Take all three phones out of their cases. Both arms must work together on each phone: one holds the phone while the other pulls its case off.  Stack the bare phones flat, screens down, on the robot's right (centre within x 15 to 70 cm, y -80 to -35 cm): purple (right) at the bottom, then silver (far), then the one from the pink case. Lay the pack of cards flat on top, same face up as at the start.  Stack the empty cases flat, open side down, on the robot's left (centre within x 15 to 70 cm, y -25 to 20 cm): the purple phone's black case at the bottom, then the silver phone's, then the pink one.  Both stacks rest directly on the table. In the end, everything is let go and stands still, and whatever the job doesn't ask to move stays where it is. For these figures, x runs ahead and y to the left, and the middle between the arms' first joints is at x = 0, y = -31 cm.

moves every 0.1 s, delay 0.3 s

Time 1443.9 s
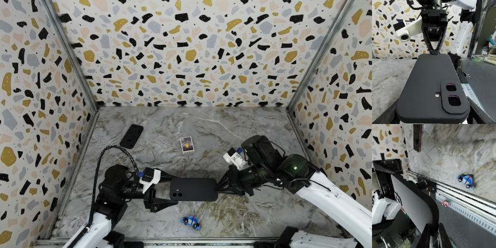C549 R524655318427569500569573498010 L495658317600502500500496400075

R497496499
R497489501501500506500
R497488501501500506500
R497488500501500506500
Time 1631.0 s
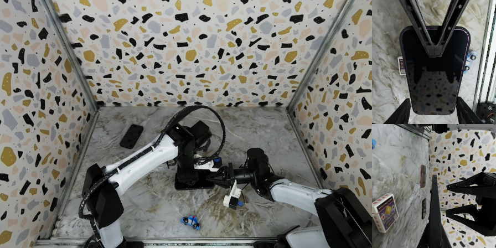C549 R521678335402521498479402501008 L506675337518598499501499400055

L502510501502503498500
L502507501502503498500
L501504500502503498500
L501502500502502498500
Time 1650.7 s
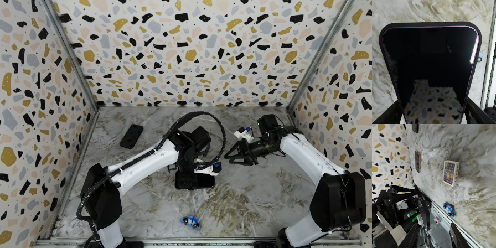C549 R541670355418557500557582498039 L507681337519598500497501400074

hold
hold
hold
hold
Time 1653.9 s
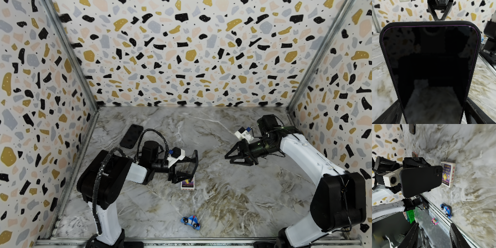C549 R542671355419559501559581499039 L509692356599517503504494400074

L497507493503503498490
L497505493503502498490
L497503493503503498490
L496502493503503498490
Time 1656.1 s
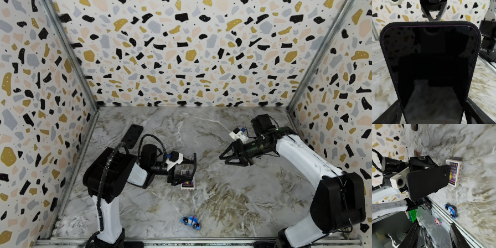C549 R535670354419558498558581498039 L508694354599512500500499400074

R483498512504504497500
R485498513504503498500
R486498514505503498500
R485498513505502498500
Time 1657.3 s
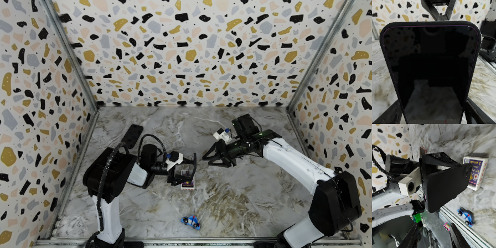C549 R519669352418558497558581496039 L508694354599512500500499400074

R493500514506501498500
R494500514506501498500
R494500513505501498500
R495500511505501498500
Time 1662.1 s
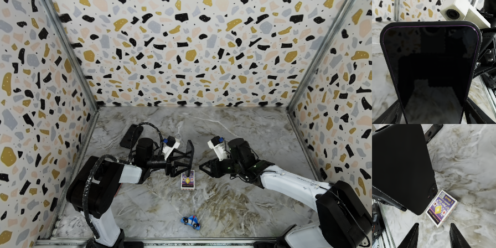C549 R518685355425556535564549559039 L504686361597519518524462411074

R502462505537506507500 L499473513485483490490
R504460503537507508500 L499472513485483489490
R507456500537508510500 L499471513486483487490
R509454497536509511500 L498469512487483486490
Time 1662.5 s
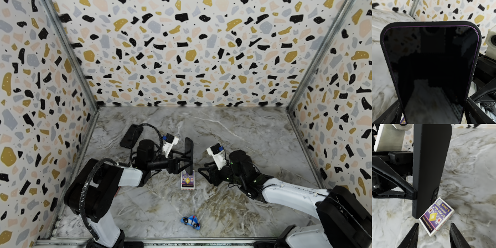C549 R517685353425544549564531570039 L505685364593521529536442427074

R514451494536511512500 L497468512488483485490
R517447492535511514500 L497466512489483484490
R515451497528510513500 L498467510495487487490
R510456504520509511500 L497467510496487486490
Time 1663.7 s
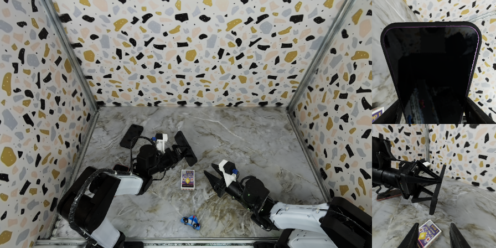C549 R522672346428504569569500572039 L502680370580518557531406485074

L493459507500489481490
L493459505501490481490
L494459504501490481490
L494461503504493485490
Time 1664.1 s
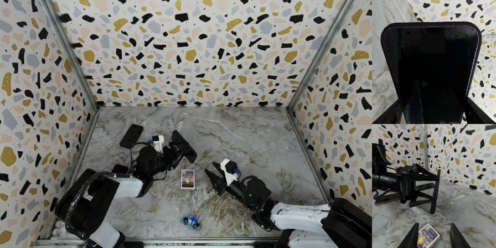C549 R523670346429501570570500571039 L500677372575515565518402501074

L496464503506495489490
L497466502508497492490
L498468501509497493490
L498468501510498494490
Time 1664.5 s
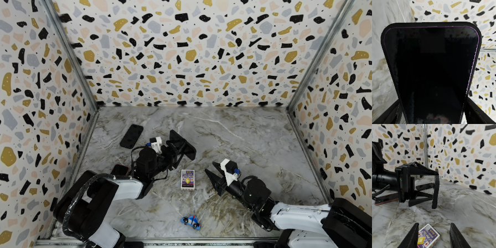C549 R523670346429501570570500571039 L499675373571512570507401510074

L499468500510498495490
L499471500509499495490
L500479500507499497490
L500489501504500498490
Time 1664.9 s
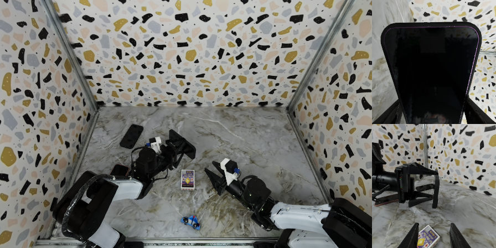C549 R523670346429500570570500571039 L499673373570509571504401510074

L500497501
hold
hold
L500502501
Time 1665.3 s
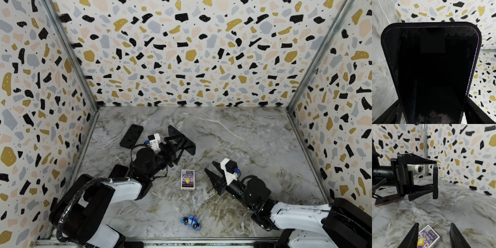C549 R523670346429500570570500571039 L499667373570501572500400502074

L500502501
L500502501
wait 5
R492500508
R484500517
R478501522
R480501520
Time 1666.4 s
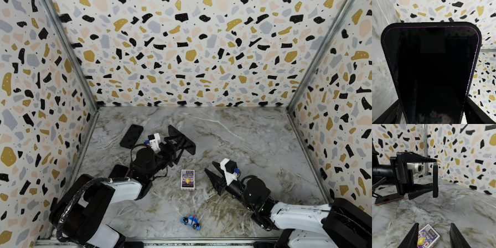C549 R522670347429501570570500571039 L499667373570501572500400502074

R485498516
R491497510
R493498508
R493499508
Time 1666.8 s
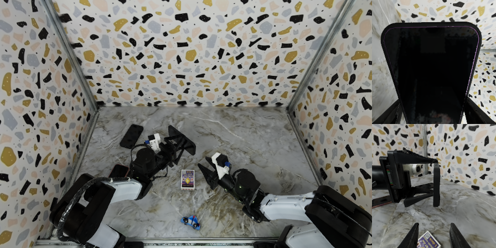C549 R516671353429503570570500571039 L499667373570502572500400502074

R492499509
R493499508
R494500508
R494501508
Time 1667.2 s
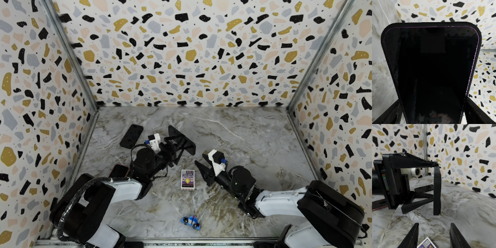C549 R513670355429502570570500571039 L499667373570502572500400502074

R494501508
R496501506
R498501503
R500502502
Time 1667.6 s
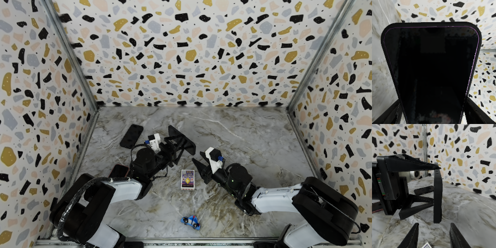C549 R511670357429502570571500571039 L499667373570502572500400502074

R500502502
R500502502
R500502502
R500502502
hold
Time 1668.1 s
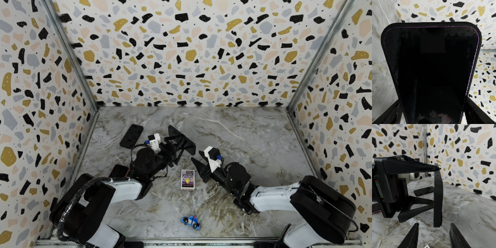C549 R510670358429502570570500571039 L499667373570502572500400502074

hold
hold
hold
hold
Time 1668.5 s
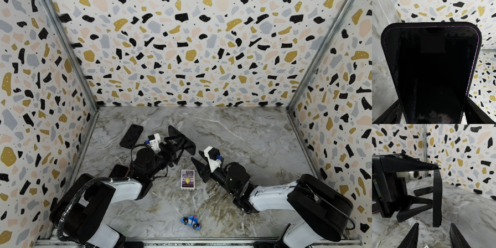C549 R510670359429501570570500571039 L499667373570502572500400502074

hold
hold
R497502505500500500490
R492501510500500500490
R489500514500500500494
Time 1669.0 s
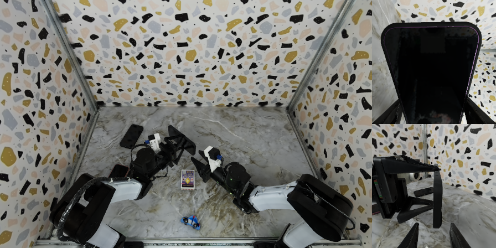C549 R510670359429501570570500571039 L499667373570502572500400502074

R489497513
R492497510
R495500506
R496501505
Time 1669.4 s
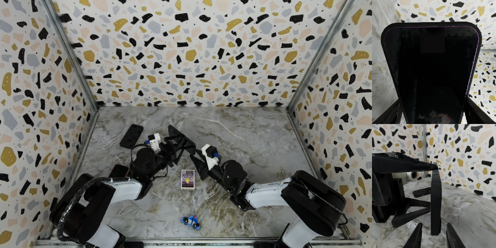C549 R508671362429501570570500571031 L499667373570501572500400502074

R495501505
R494501507
R493501507
R495501506
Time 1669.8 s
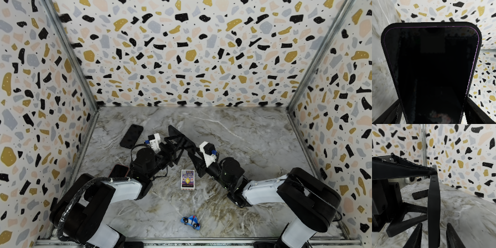C549 R506670364429500570570500571031 L499667373570501572500400502074

R497502504
R499502502
R499503501
R499503500
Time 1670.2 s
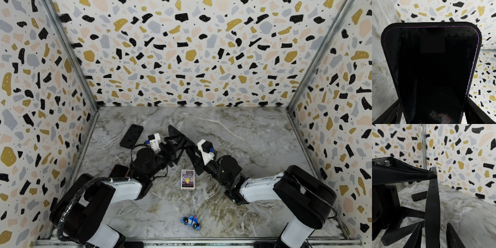C549 R504670366429500570570500571031 L499667373570501572500400502074

R499503500
R499503500
R499503500
R499503500
R499503500
R499503500
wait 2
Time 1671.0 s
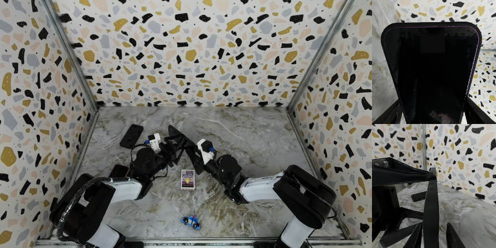C549 R504670367429500570570500571031 L499667373570501572500400502074

hold
hold
hold
R500499500500500500487
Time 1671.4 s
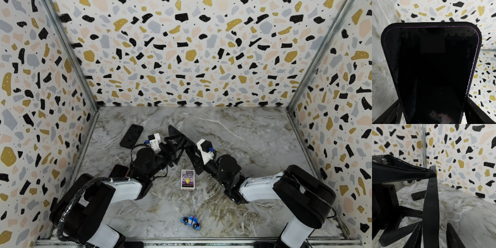C549 R504671367429501570570500571031 L499667373570501572500400502074

R500499500500500500487
R500499500500500500493
hold
hold
hold
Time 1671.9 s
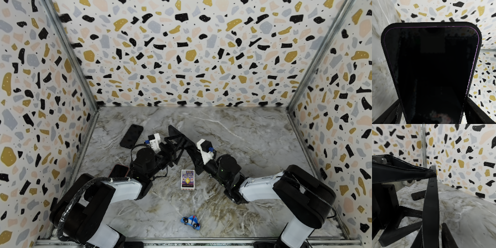C549 R504671367429501570570500571019 L499667373570501572500400502074

hold
hold
hold
hold
R500499499500500500495
R500499500500500500495
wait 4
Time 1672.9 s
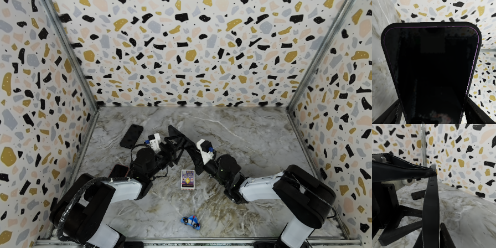C549 R504671367429502570570500571015 L499667373570501572500400502074

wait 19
R500500499500500500495
R500500500500500500495
hold
hold
hold
hold
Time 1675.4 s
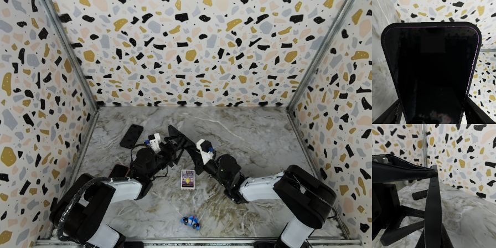C549 R504671366428502570570500572011 L499667373570501572500400502074

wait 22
R500500500500500500489
R500500500500500500489
R500500500500500500491
R500500500501500500491
R500500500501500500491
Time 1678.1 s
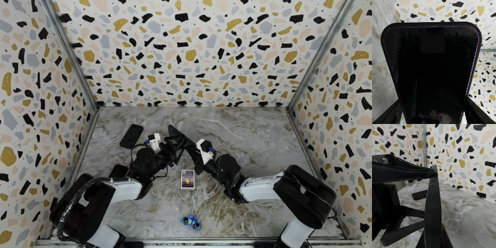C549 R504671367428501570570500572010 L499667373570501572500400502074

R501500500
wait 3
L500500500499500500514
L500500500499500500512
L500500500499500500509
L500503499
L500504499
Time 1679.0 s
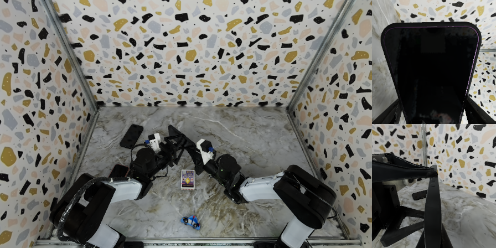C549 R504671367429502570570500572010 L499666373570501572500400502081

L500504499
L499504499
L499503500
L499504499
L500503499
L500503499
L500503499
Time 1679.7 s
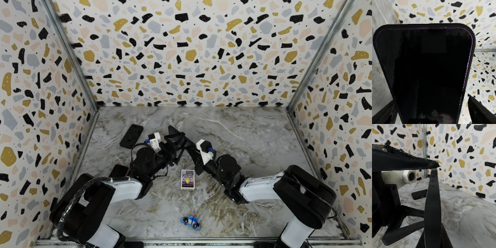C549 R504671366428502570570499572010 L499666373570500572499400501085

L499502499
L499502500
hold
L500502499
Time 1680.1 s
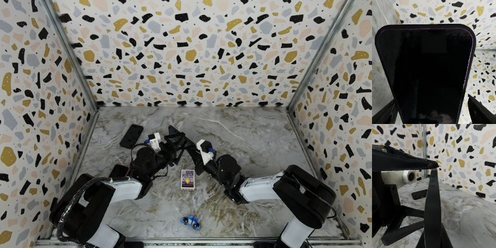C549 R504671366429502570570499571010 L499666373570501572499400502085

L500502500
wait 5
L505502495
L510502490
L512501488
L510501488
L506499492
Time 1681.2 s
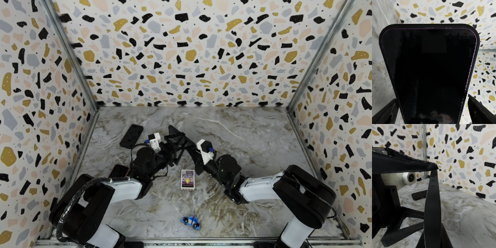C549 R504671366429501570570500571010 L499666372570501571500400502085

L502501496
L502501496
L502502495
L503501493
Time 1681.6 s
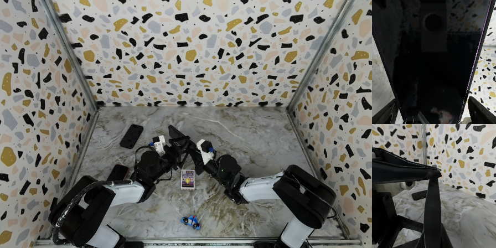C549 R504671366429501570570500571010 L504666369571501570500400502085

L504501493
L502501495
L500502497
L498503499
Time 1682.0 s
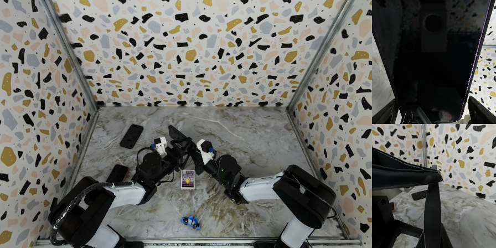C549 R504671366429501570570500571010 L505666367571501570500400502085

L498502500
L499502499
L499502499
L499502499
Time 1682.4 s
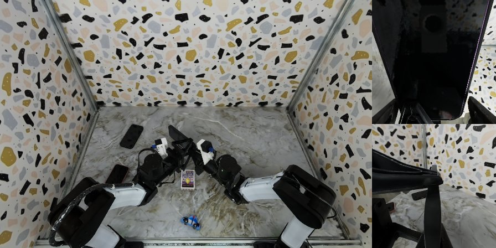C549 R504671366429501570570500571010 L506666366571501571500400502085

hold
hold
hold
hold
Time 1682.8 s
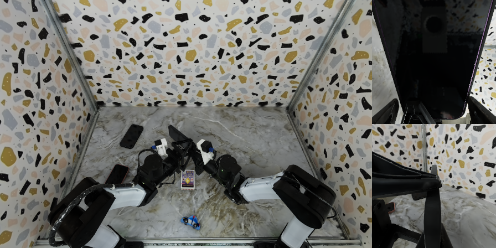C549 R504671366429501570570500571010 L506667366570502571500400503085

hold
L499499499
L498499498
L498499498
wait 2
L500502500
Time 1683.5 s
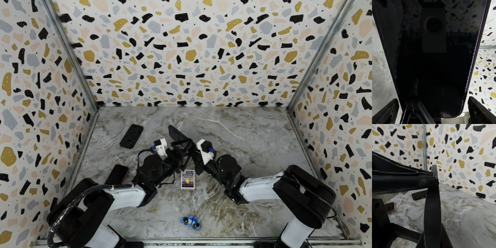C549 R504671366429501570570500571010 L505666366570501572500400502085

L500502500
L500502500
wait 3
L500501501500500501464
L500501501500500500464
L500500500501500500476
L500500500501500500477
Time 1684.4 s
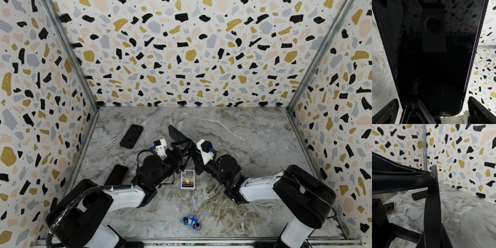C549 R504671366429501570570500571010 L505666365570502572500400502080

L500500500501500500477
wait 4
L504499504500502500490
L508499508500504500490
L508499507500504501490
L511498509500506501490
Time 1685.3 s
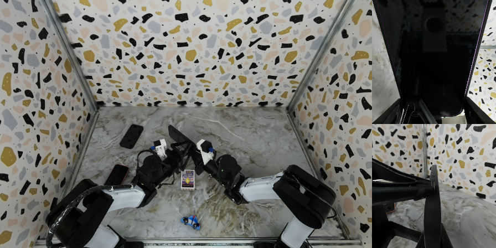C549 R504670366428501570570499572010 L505667365570502572500400502074

R498498498 L512497509500506501490
R497499497 L513496510500507501490
R496498496 L513496509500507501490
R494498494 L513496508500507501490
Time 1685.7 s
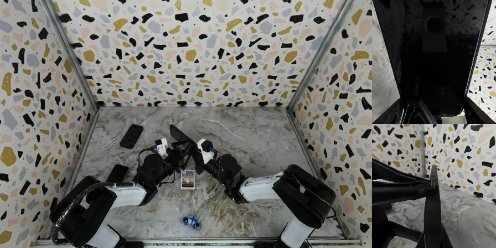C549 R505671368430501572572499570010 L506667367572501570499400503074

R493498493500496501491 L514496508500507501490
R491498492500495501491 L513496508500506501490
R490498490500494500491 L511496506500505501490
R489498489500493500491 L509496505501504501490
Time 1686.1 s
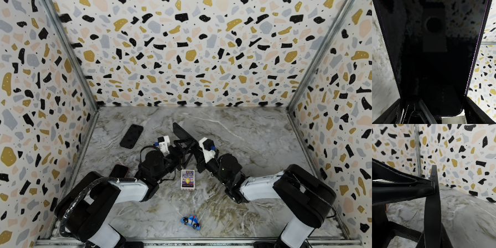C549 R507671370433502575575499567010 L508667369575502567499400503074

R488498489500493500491 L508496505501503501490
R488498489500493501491 L509495504501503501490
R488498489500493501491 L509495504501503501490
R488497489501493501491 L508495505501503501490
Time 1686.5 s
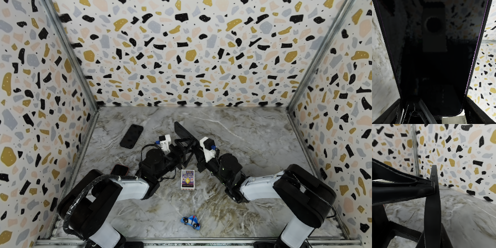C549 R508671370435502576576499565010 L509667369576502565499400503074

R488497489501493501491 L507495505501503501490
R488497489501493501491 L507495505
R487497488501492500491 L506495504
R487497488501492501491 L506495504
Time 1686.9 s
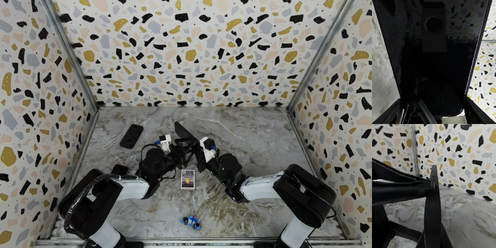C549 R508671371435502576576500565010 L509668369576502564499400503074

R487497488501492500491 L506495504
R487497488501492500491 L506495504
R487497488501492500491 L506495504
R487497488501492500491 L506495504
R487497488501492500491 L506495504
R487497488501492500491 L506495504
R487497488501492500491 L506495504
R487497488501492500491 L510495507501503501490
R487497488501492500491 L515495510501506501490
R487497488501492500491 L518495511501507501490
R484497485501490500491 L518495510501507501490
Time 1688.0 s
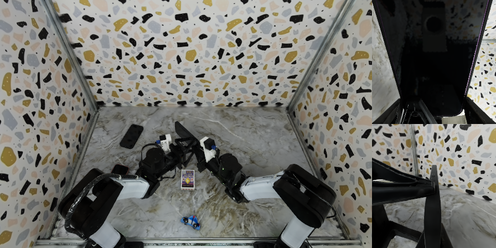C549 R508671371436502577577500564010 L510668370577502564499400504074

R481497482501488500491 L517495508501507501490
R478497480501487500491 L517495507501507501490
R476497478501486500491 L517495507501507501490
R474497476501485500491 L518495506501507502490
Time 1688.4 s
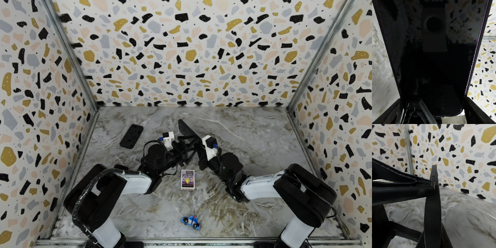C549 R511671373440502580580500560010 L512668372580502560500400504074

R472497474501483500491 L517495505501506501490
R470497473501482500491 L515495503501505501490
R468497472501481500491 L513495502501504501490
R467497471502481500491 L512495501501503501490
